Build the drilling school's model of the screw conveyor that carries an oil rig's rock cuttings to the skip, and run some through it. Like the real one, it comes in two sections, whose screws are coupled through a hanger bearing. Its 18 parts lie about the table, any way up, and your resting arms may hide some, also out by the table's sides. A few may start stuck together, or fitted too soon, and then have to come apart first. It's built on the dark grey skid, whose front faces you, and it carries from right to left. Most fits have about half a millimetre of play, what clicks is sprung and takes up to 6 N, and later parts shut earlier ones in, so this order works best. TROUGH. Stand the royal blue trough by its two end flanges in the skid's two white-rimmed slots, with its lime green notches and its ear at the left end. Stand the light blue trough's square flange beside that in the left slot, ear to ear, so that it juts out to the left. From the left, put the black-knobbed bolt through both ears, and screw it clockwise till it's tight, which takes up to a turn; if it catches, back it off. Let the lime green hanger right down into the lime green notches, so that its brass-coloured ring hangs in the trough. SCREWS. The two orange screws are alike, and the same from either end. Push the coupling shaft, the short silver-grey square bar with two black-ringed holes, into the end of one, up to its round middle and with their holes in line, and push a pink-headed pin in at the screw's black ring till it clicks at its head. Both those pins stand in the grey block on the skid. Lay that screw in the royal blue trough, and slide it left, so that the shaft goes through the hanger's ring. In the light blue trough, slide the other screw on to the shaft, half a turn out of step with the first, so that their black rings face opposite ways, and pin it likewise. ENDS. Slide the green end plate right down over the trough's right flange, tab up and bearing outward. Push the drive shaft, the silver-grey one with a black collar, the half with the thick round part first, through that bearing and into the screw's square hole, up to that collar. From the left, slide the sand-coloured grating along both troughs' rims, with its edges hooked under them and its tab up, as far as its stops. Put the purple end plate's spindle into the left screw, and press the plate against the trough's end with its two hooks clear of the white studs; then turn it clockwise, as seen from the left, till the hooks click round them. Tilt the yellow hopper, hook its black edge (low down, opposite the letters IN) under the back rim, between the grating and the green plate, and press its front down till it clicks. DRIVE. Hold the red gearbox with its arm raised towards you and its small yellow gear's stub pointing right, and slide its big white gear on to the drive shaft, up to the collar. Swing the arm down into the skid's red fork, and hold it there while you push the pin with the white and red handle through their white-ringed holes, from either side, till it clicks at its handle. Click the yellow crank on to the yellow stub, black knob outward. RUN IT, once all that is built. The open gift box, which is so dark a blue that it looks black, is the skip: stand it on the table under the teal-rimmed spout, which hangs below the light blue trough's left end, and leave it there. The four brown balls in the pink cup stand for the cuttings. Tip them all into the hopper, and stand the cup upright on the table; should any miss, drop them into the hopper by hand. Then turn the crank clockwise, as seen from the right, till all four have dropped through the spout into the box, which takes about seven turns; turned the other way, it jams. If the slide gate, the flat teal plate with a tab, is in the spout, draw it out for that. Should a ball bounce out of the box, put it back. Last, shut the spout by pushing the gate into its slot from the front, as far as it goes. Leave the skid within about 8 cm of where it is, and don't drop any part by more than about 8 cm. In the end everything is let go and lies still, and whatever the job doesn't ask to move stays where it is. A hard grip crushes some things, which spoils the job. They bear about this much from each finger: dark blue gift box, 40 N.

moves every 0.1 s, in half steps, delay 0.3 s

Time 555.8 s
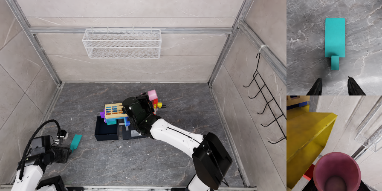C550 R507656378526527593464414535051 L402709329507586550599500487040

hold
R504492499499500516500 L504522512498502499500
R508486501497498533500 L506542525494504500500
R510476501495498547500 L507548530
R512464502495498558500 L502550526
R520450496499498565500 L497538522505496504500
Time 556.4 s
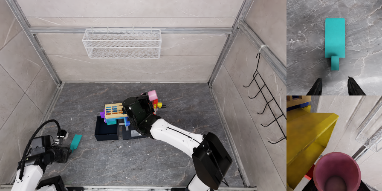C550 R508657378526528593464414536051 L402709329507586550599500487040

R523448489501498566500 L494528523509494505500
R531446471508502564500 L495522515505496504500
R538444456513506561500 L493516508503496503500
R553456450515512560500 L493512502
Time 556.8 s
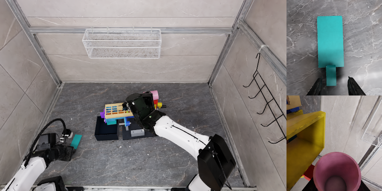C550 R510656378519537591487409539051 L404716333510588546599498484040

R567472453517516556500 L494512498
R577498473517518555500 L496514494
R580516489519520555500 L496514492
R576526507522518554500 L496514492
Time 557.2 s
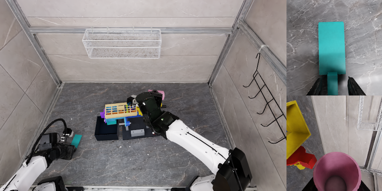C550 R516648372513535593515407533051 L403717335509587548599499484040

R566524516524516553500 L498508495
R549510519526512547500 L498504499
R543506521529510546500
R545506524529510546500
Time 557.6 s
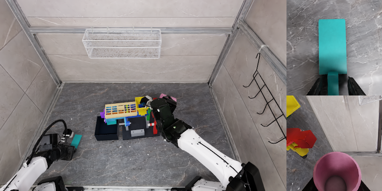C550 R531655370519535592537411526051 L403718334508588548599499485040

R549506525528510543500
R550508526529510544500
R550512528529508544500
R545518528528508541500
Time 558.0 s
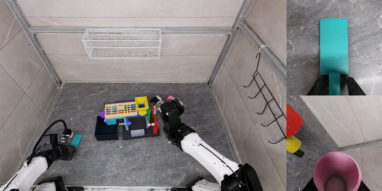C550 R539662372522533592552416518051 L403718334507588548599500486040

R547524531526508541500
R547522531528508541500
R545518528529508539500
R547518529529508539500
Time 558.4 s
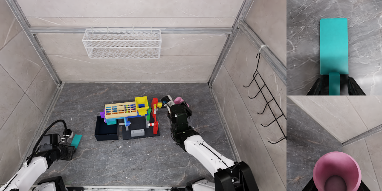C550 R550669375526530592567426505051 L403718334507588548599500486040

R547518531531508540500
R547514529529508538500
R550516528529508538500
R550514528531508538500
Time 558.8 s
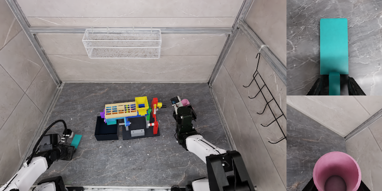C550 R561679379531530590579439493051 L403718334507588548599500486040

R548514527530508536500
R548518527530508536500
R550518528530508536500
R548512527529508533500
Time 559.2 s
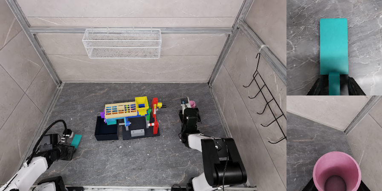C550 R571687383535529589587454481051 L403718334507588548599500486040

R552512528529510533500
R548502533531508532500
R541492535531506527500
R534488531530504523500
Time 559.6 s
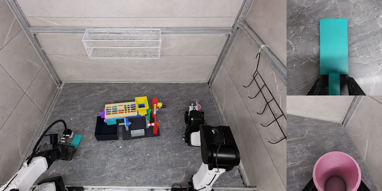C550 R580696385538531587590467472051 L403718334507588548599500486040

R526482528527502520500
R523484525524502517500
R522484522521502513500
R516482520520500511500
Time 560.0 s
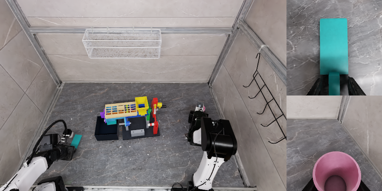C550 R587702388541531586591482463051 L403718334507588548599500486040

R515484518518500508500
R513484517516498508500
R513484517516498508500
R513482517514498507500
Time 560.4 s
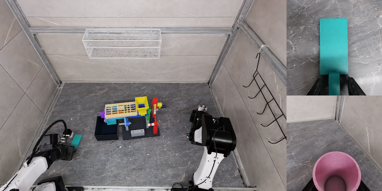C550 R591704390542530586591491459051 L403718334507588548599500486040

R512480515515498505500
R506478513514498503500
R502480511513496500500
R501478511511496499500
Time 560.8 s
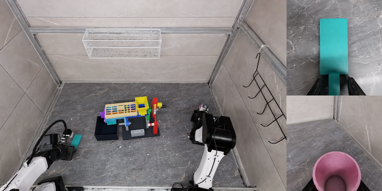C550 R594706391543530585590496456051 L403718334507588548599500486040

R501476511511496499500
R501476511511496499500
R501476511511496498500
R501478509511496498500
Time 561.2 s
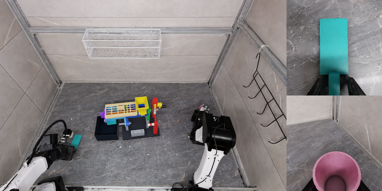C550 R594706391543530585590498456051 L403718334507588548599500486040

R502484507507498498500
R501492504
hold
hold
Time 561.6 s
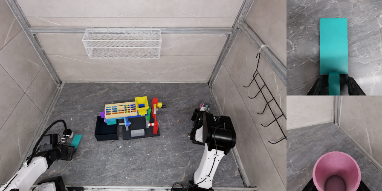C550 R594704392542526587590499457051 L403718334507588548599500486040

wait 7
R499512497
R499518496
R499524496
R499522496
R499512496
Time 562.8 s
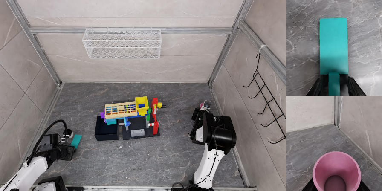C550 R594703392542525587590500457051 L403718334507588548599500486040

R499510496
R499512496
R499516496
R499512496
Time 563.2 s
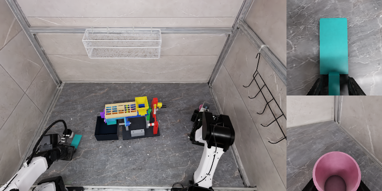C550 R594707392541527587590499457051 L403718334507588548599500486040

R499504496
R499502496
R499502496
R499504496
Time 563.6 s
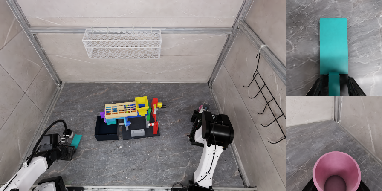C550 R594708392541526587590500457051 L403718334507588548599500486040

R499504496
R499504496
R499504496
R499504496
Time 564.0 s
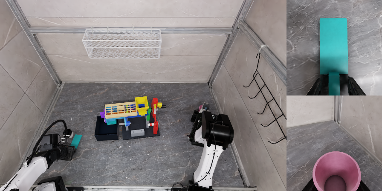C550 R594708392541525587590500457051 L403718334507588548599500486040

R499504496
hold
hold
hold
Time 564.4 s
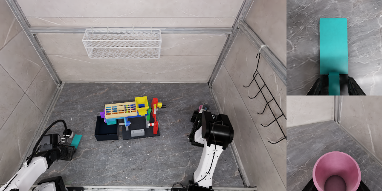C550 R594708392541525587590500457051 L403718334507588548599499486040

R500502500497500501526 L500500500500500500460
R500502500497500501526 L500500500500500500460
R500502500497500501516 L500500500500500500482
L500500500500500500488
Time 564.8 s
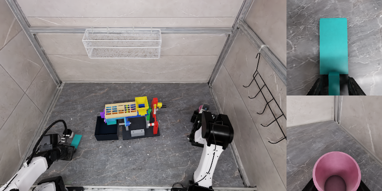C550 R594708392541525587590500457051 L403718334507588548599499486040

L500500500500500500488
L500500500500500500488
hold
hold
R501494503
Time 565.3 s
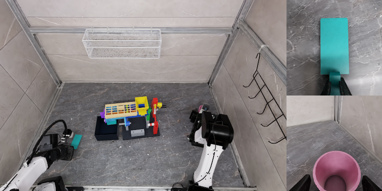C550 R594709392541526587590500457076 L403718334507588548599499486013

R501492503
R501492503
R501490503
R501490503
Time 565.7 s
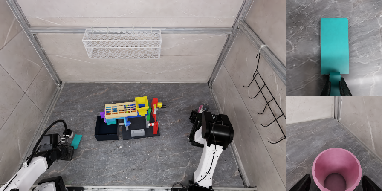C550 R594710391541528587590499457076 L403718334507588548599499486013

R501490503
R501490503
R501492503
R501496503
hold
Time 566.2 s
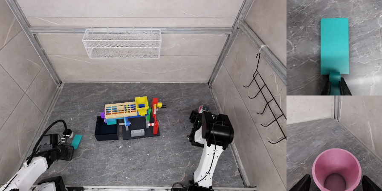C550 R594710391541527587590499457076 L403718334507588548599499486013

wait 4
R485494476 L504470499
R469488454 L509440499500498500490
R471488456 L506442500
R474486457 L523438508502488501490
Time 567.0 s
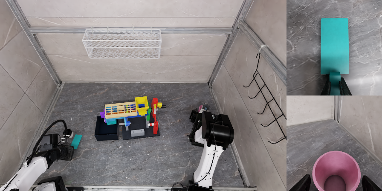C550 R594709392541527587590499457076 L403718334507588548599499486013

R476486460 L542452502497478501490
R473490449 L559448501497472501490
R462482464501496515468 L554438510501462503490
R454478480500490532468 L546434514506452502490
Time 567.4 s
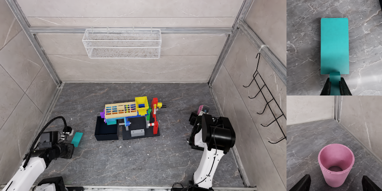C550 R592707386541527587591499458076 L406712335509587548599499484013

R461486491498492531483 L523450514505456504490
R451506490489488538500 L514460513505456504490
R441526486480484546500 L511462512505458504490
R432522487479480554500 L529452514507462504490
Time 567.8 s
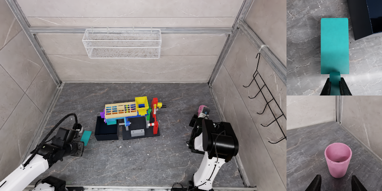C550 R588700381539525589591506459045 L422704334508589546599497488013

R429512491482480557500 L538444517508464503490
R427512492482480559500 L519456519510468501490
R423516491479478561500 L497470516509474503490
R424514489479478562500 L480482510509480505490
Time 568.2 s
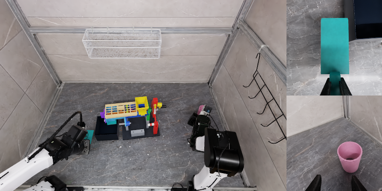C550 R582697380529532590591520463045 L427701333502590544600498499013

R424510489479478562500 L482484511507486504490
R424506489481478561500 L485484514507490504490
R424502487481478561500 L487482514507492504490
R424500487481478561500 L490482511508494503490
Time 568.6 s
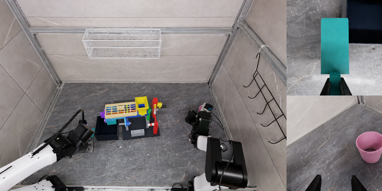C550 R573693380509541591584546471045 L431698334498589545600498509013

R425494489484478560500 L492486510506496502490
R425488489486478561500 L494494506
R425486489486480561500 L497496503
R425482489486478561500
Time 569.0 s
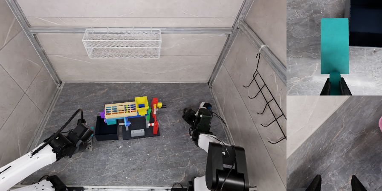C550 R564691379488546588571566475045 L430696335496588546599499511013

R425478491488478559500
R423476491488478559500
R421476490488478559500
R426474494491478556500
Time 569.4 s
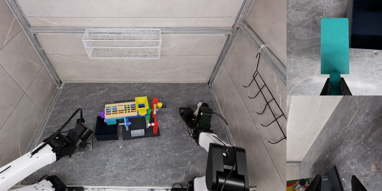C550 R555688379469543585552582477045 L429696336495588547599499512013

R436474497493480551500
R446482498493482544500
R452488498493484538500
R459492497493486532500
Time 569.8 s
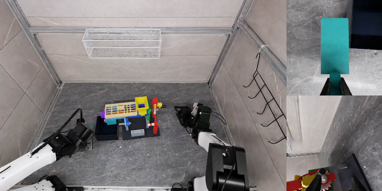C550 R547684378453537580532592476045 L429696336495588547599499512013

R461496495493488525500
R468500495495490521500
R468506495494490519500
R470508494494490519500
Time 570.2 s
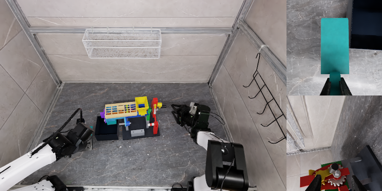C550 R541680378442527577514596476045 L429696336495588547599499512013

R471512492492490518500
R475514492494492513500
R482520492493492508500
R484522490494494504500
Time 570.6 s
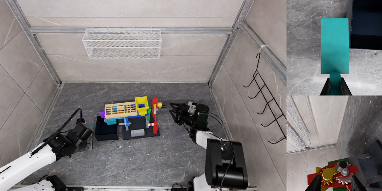C550 R538677378438522575506597476045 L429696336495588547599499512013

R488524492492494504500
R488526492493496502500
R488526492493496502500
R489524494495496502500
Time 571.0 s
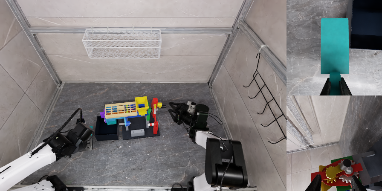C550 R537676378436519574503597477045 L429696336495588547599499512013

R493514496
R496504499
hold
hold
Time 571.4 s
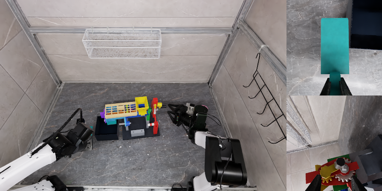C550 R536679377434521572502596474045 L429696336495588547599499512013

hold
hold
hold
R488506511
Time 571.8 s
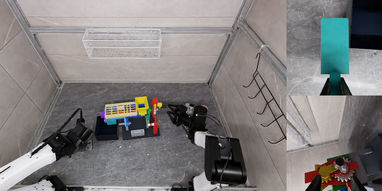C550 R535679377434520572502597474045 L429696336495588547599499512013

R479508518
R475510525
R489500526
R496490530505506498500
R497484533507508498500
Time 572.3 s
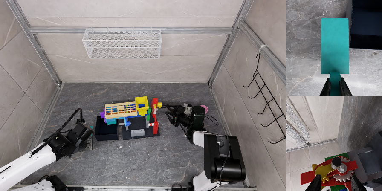C550 R533681377432521571502596473045 L429696336495588547599499512013

R495486532507506498500
R494490530505506498500
R498490531505506498500
R496488530505506498500
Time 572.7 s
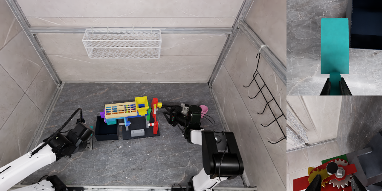C550 R530683379432522570502596472045 L429696336495588547599499512013

R499488529504506499500
R500488523504506499500
R506488521504506499500
R506486519504506499500
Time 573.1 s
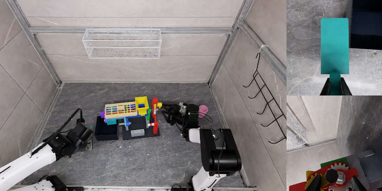C550 R528684381432522570502596472045 L429696336495588547599499512013

R507486517505504498500
R507486517505504498500
R505486516505504498500
R504490514
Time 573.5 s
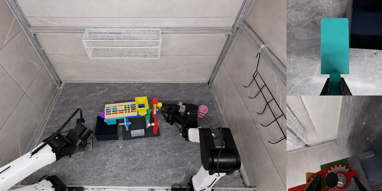C550 R528684382433522571502596472045 L429696336495588547599499512013

R504498508
R501502503
hold
hold
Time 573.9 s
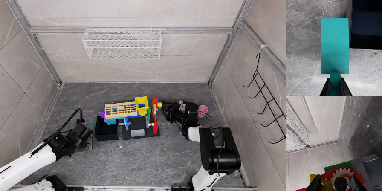C550 R528682384434521572502597474045 L429696336495588547599499512013

hold
R500502500500500500495
R500502500500500500495
R500502500499500502495
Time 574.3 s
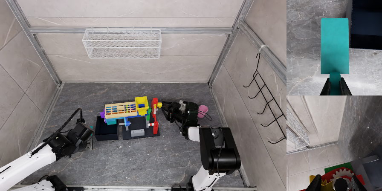C550 R528682384434521573502597474045 L429696336495588547599499512013

R501500498500500500495
R501500498500500500495
R498500499500500500495
R499500497500500500495
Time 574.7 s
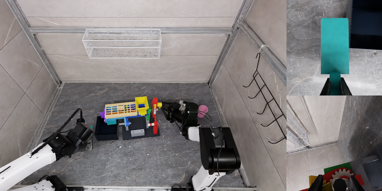C550 R528682384434521572502597474039 L429696336495588547599499512013

R501500498500500500495
R501500498500500500495
R501500498500500500495
R501500498500500500495
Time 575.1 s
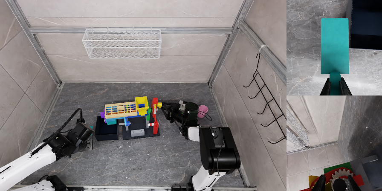C550 R528682384434521572502597474032 L429696336495588547599499512013

R501500498500500500495
R501498498500500500495
R501500498500500500495
R501500498500500500495
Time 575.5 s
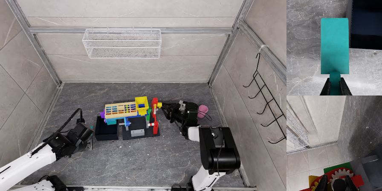C550 R528682384434521572502597474026 L429696336495588547599499512013

R501500498500500500495
R500500500500500500495
R501500498500500500495
R501500498500500500495
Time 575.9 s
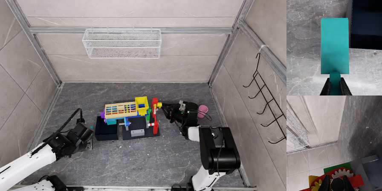C550 R528682384434521572502597474019 L429696336495588547599499512013

R501500498500500500495
R500500500500500500495
R500500500500500500508
hold
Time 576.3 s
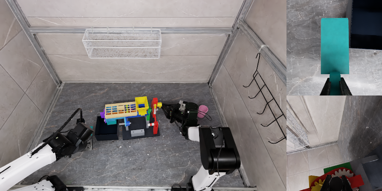C550 R528682384434521572502597474016 L429696336495588547599499512013

hold
hold
R505500485
R510500472
